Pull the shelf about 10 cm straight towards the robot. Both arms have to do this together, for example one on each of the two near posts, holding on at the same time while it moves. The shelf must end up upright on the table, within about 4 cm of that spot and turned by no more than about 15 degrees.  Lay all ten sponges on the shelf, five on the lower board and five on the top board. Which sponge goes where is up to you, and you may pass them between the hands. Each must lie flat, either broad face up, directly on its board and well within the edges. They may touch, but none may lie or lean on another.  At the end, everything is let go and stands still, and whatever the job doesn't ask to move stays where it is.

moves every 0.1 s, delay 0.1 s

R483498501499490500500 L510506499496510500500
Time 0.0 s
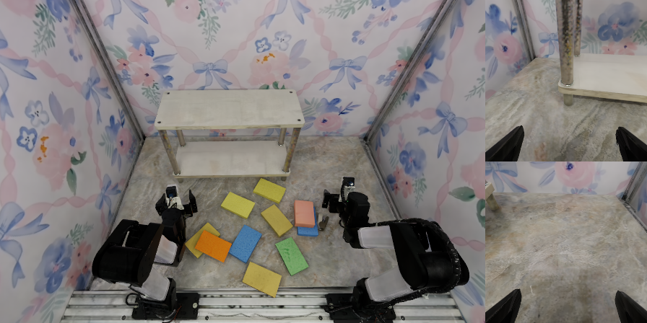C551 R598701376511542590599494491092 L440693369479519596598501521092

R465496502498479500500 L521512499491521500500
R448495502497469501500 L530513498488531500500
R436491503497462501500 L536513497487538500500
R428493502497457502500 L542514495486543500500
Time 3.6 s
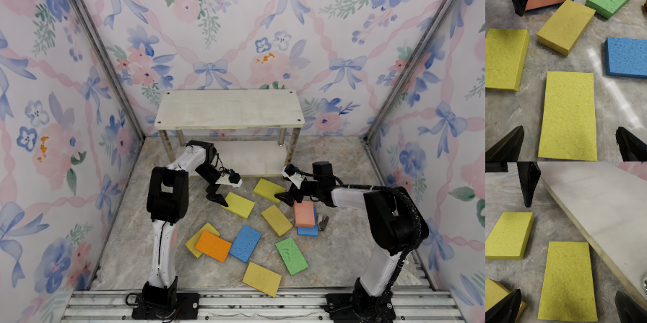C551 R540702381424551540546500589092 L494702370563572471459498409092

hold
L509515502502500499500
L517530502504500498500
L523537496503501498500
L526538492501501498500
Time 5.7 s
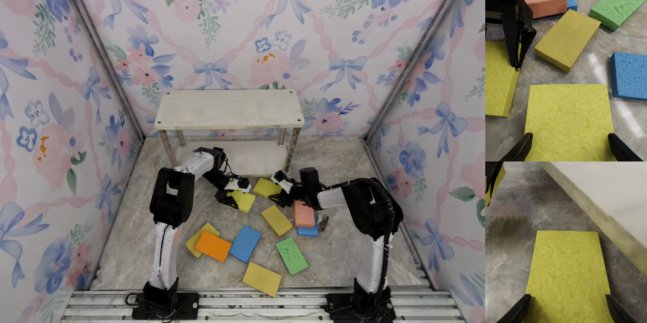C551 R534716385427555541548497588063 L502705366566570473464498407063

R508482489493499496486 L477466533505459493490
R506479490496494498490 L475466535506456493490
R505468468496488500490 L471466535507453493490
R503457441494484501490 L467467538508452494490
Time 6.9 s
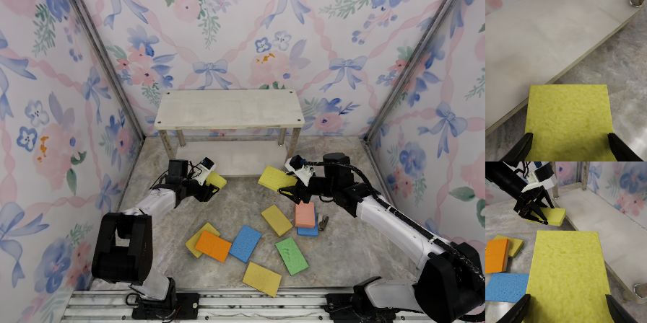C551 R536661361424548545551500586063 L472693379548567557579495439063

R518418527503542507490 L457476528512450498490
R519426539503545505490 L459475524512452499490
R520436555503545504490 L463478520512457499490
R520446565503545503490 L467481517511461500490
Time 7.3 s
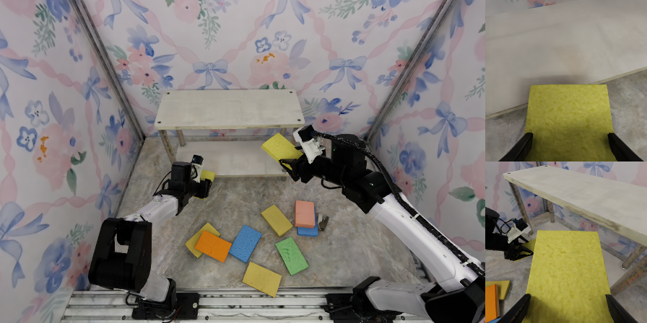C551 R535632368440537570576498565064 L463694383519567571597497477063

R520461574503544503490 L475480514511471501490
R519470576504542502490 L482479514511479502490
R519482574504537502490 L488479513511487501490
R519490571504533501490 L492480513510492500490
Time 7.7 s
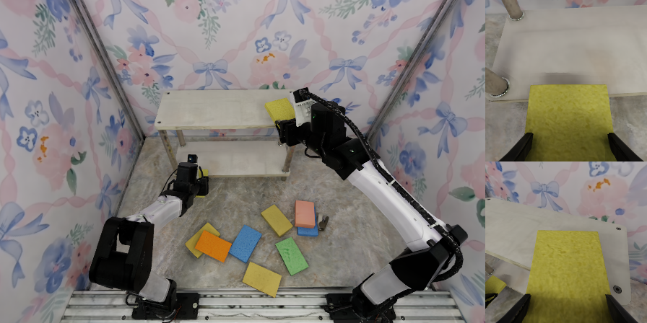C551 R535619392468533589594498534064 L458694384501567574600500499063

R513496552504523502490 L494479513510495500490
R507497537504514502490 L495479513510495500490
R508496518503509503490 L495478513511495500490
R511489508503507503490 L495478513511495500490
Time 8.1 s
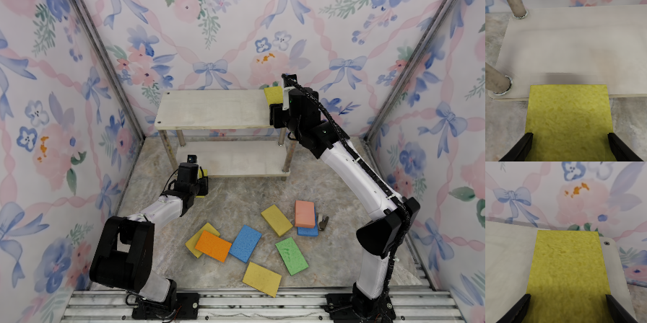C551 R533621409484532593598496518064 L458694384499567574600501500063

R513488503503506503490 L495478513511495499490
R513488502503506503490 L496478513511496499490
R512491503503506503490 L496479512510496499490
R512491503503506503490 L497482510508497499490
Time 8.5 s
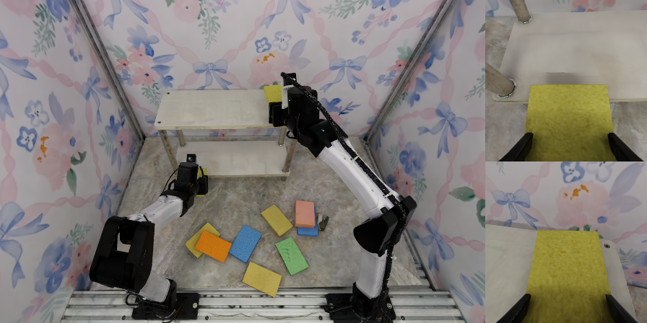C551 R533620410485532594598497517064 L457693385498565576600501502063

R510491502503505502490 L498486507506498499490
R507491501503503502490 L499489504504499499490
R503492500502502502490 L500492502
R501493499 L500494501
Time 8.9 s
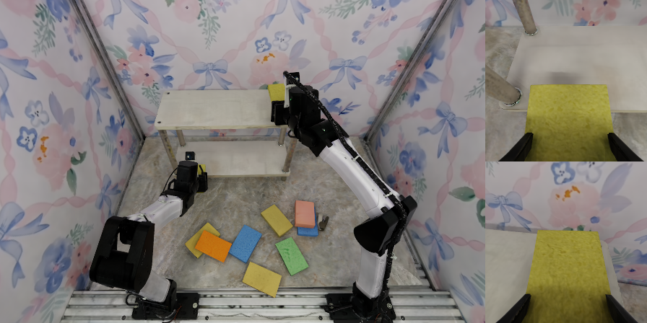C551 R536620411489531594599497513063 L456690387496561579600500505063

R500494499 L500496500
R500495499
R499496499
R499498499 L500503499
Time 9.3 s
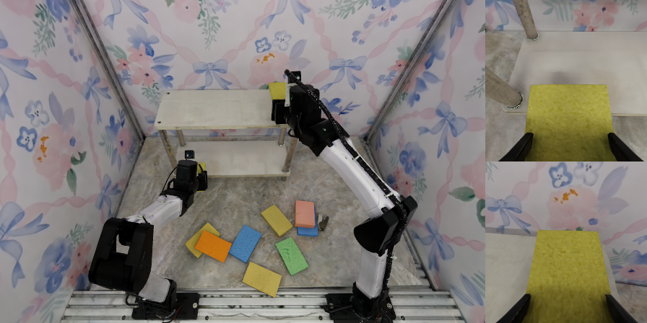C551 R536619411489530595599499512063 L456688388496559580600500505063

L500502499
L500503499
L500502499
L500502499
L501502499
L501502499
L501502499
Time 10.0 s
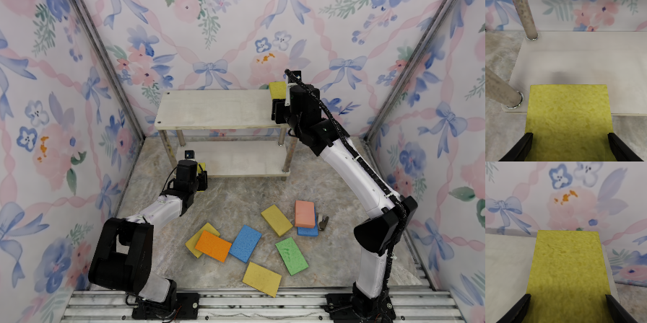C551 R536618411489530595599499512063 L456689388496560580600500505063

hold
hold
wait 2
R497516508496498500506 L501497511504499500490
R494532516491497500500 L501493522507498500490
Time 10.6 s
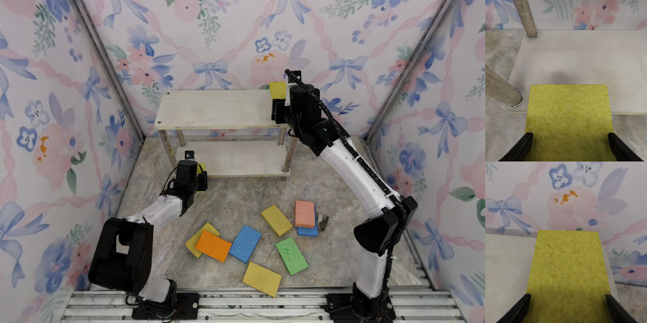C551 R536618411489530595599499512063 L456689388496560580600500505064

R494535520491498499500 L499493535509496500490
R494539522490499498500 L496495542509495501490
R497530512494499499528 L494498546509495502490
R499514503499499501528 L494499547508496503490
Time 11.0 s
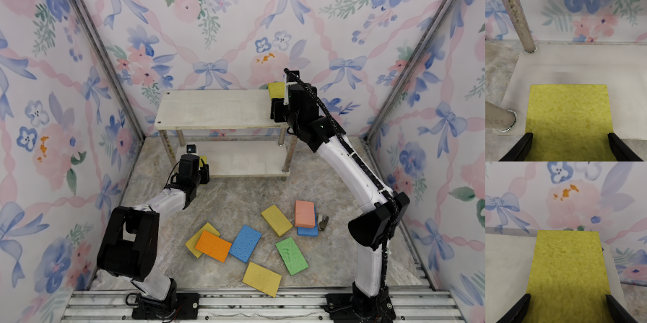C551 R536622415488533594599500512069 L457687397496555583600499506064

R501498495501500500516 L493503549507498502490
R502483488503500499500 L492506550505500502490
R503465481510501500500 L489514546501502502490
R507455476515502501500 L488521541496503502490
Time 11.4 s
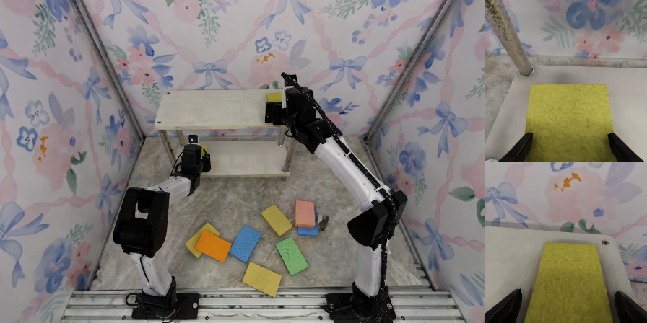C551 R536625416488534593599500513091 L456688412493551586600499508064

R511462464514502501500 L486527534493504501490
R514473458510502500500 L484533529490505501490
R518489457509503501500 L485534517488505501490
R520499459510504502500 L487534509486505501490
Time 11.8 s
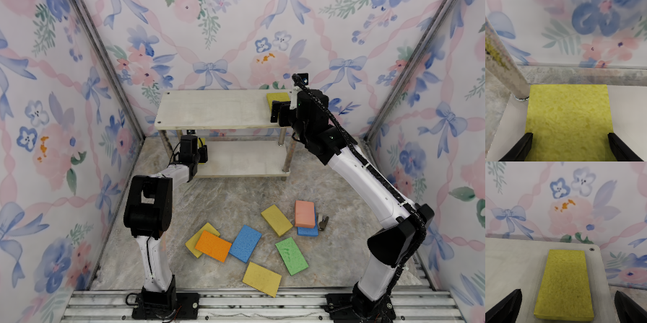C551 R539614404488522597599501512091 L452692425495553585600499507064

R520517464512504502500 L493526502488505500506
R518528470513505503500 L497518501490504500500
R515542480514505503489 L498521500495503501500
R512550487515506504489 L498528500498502501500
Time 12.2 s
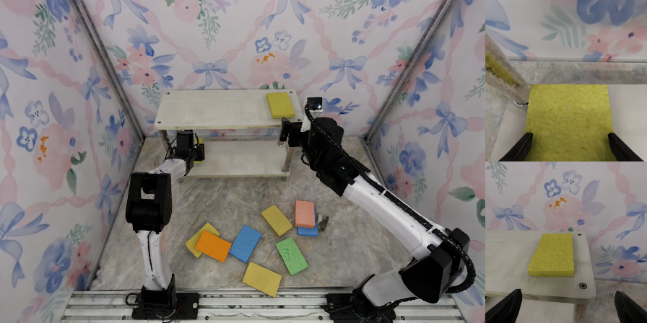C551 R546622391491514599600502509088 L449694428497559580600499504064

R507566497514506503486 L497533499498501501528
R503577504513506503492 L497534497497501501528
R502579509512506503500 L497508498503500501517
R502582512510506502500 L496481501509500502500
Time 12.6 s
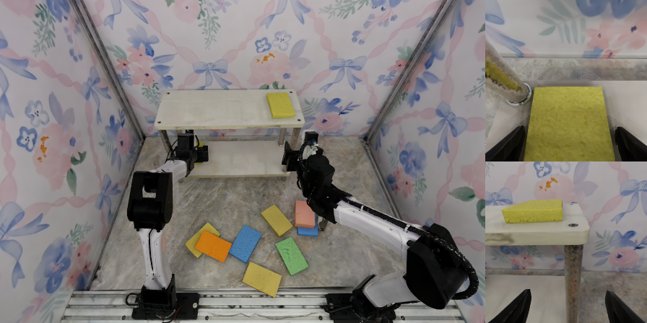C551 R549648389496507600600503504072 L449698428498560580600499504091

R502574512509505502500 L496464503518500502500
R501565513509504502500 L497448505527499503500
R501552510505503500500 L496456503524498503500
R500546506501502498500 L496472501518498503500
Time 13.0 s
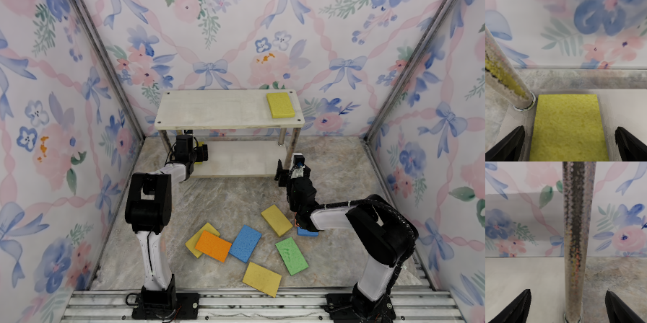C551 R547677394499504600600502501072 L449692428498549587600498503091

R503530502498501496500 L508484495511495502500
R504522500497501496500 L521490490508493500500
R504517499496501495500 L532485478510494499500
R504516499496501496500 L536478469514496499500
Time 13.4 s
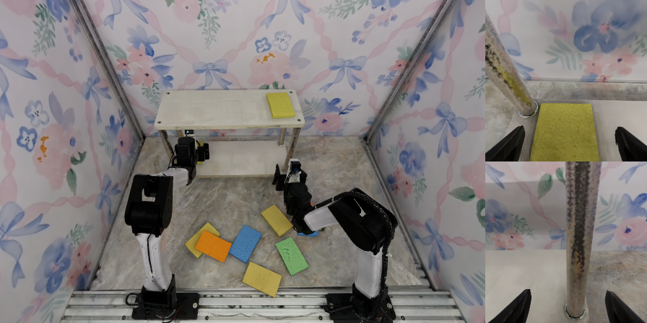C551 R547683395499504600600503501072 L453689427495540592600499506091

R504517499496501495500 L522476453517498500500
R504517499496501495500 L508473445519500501500
R504517499496501495500 L494475437519504501491
R504516499496501496500 L486475435520508501491
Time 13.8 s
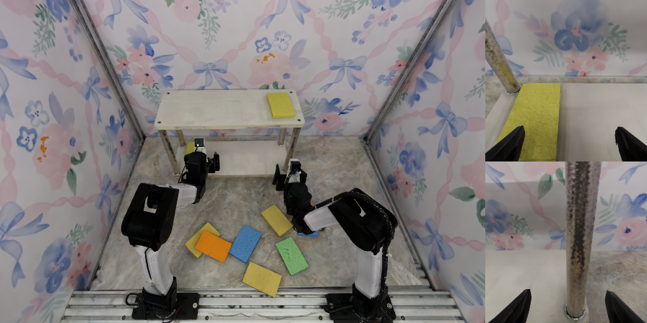C551 R547683395499504600600502501072 L462687411497531595600499503089

R503516499496501496500 L479477438520514501485
R503514499497501497500 L474480442519517501489
R502510498498501497500 L469489458516520501494
R502506499 L471497469512524501500
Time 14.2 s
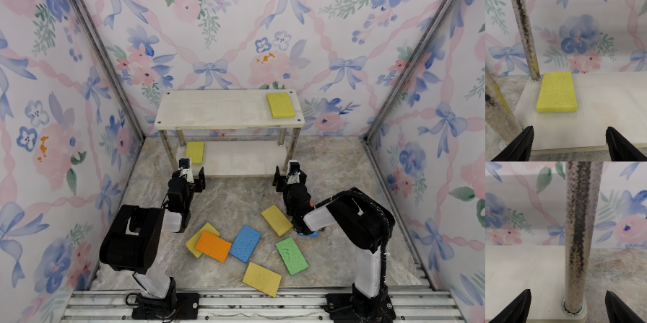C551 R547686395500506600600500500072 L452684390505519598600498495072

L469497490510524501500
L469499503508524500500
L475502513505517500500
L479501517504510501500
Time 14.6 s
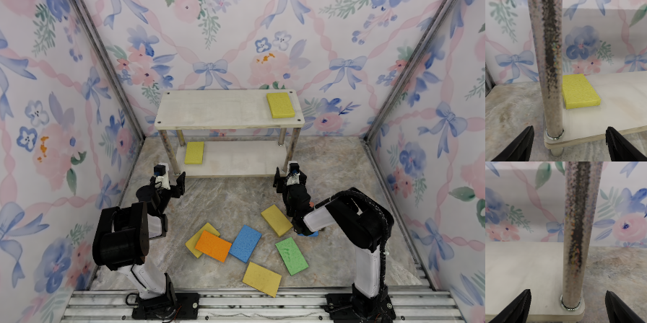C551 R547688395501507600600498499072 L435684389518511598598497482072

L493501509503507501500
L501504502501505501500
L502506498500503501500
L501506497
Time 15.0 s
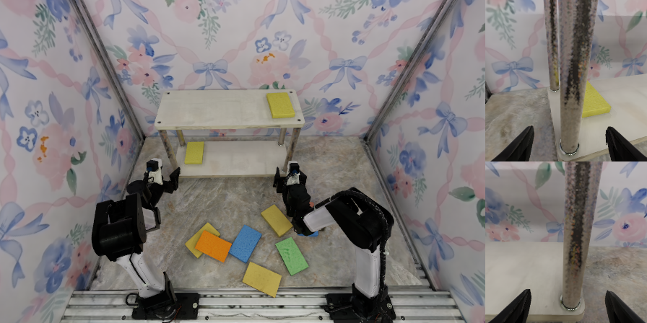C551 R548688395501507600600498499072 L432683393524508597597497476072

L500506498
L500506498
L500506498
L500505498
